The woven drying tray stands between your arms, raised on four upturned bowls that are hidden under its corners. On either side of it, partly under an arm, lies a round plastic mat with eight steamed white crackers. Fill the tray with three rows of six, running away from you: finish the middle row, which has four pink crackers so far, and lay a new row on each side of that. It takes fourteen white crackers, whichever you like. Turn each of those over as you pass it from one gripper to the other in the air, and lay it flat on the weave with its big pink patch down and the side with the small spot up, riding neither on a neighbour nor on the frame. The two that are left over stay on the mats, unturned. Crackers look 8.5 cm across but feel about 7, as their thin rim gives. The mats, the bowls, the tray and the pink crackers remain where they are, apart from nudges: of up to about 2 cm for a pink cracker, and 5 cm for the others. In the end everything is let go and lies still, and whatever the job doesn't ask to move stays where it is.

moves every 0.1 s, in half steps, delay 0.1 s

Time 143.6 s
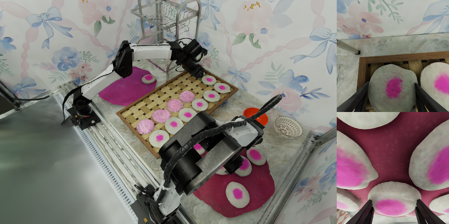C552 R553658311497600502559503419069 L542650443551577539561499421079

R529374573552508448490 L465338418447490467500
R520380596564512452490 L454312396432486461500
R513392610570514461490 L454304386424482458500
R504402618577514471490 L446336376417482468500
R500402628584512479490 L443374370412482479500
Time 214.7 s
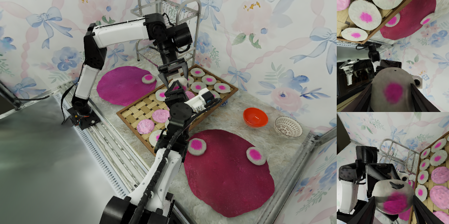C552 R510601359505496600542591502066 L509603358529553420594469513065

R497504500 L503500500500500500489
R497504500
R497506500
R497506500
R497506500
R497506500
R497506500
R497506500
R497506500
R497504500
R497504500
R497504500
R497504500
R497504500
R501504496498500499527 L503500510503498495490
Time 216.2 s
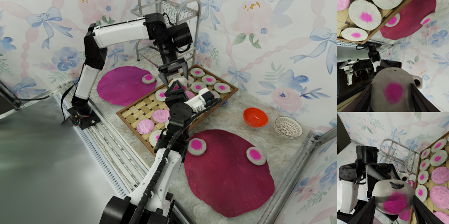C552 R510601359505496600542591502066 L509603358529553420594469513065

R503506490498502499527 L507500517507496493490
R547550482475516490519 L495492538531492480490
R596588473458534480500 L478486555551486473490
R640598477441544473500 L460494553569486468490
R666598484429550472500 L445486542577492464490
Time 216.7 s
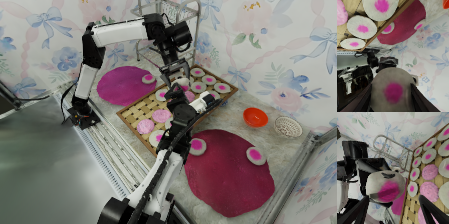C552 R516611357509511599548587486093 L510607363536563431591460511065

R680588486422546471500 L442484530584498462490
R665568485423534470500 L450504521587500464490
R656564471421524473500 L454530523587500471490
R647568460416516477500 L455540532589498472490
R638570444411508483500 L455536542589498472490
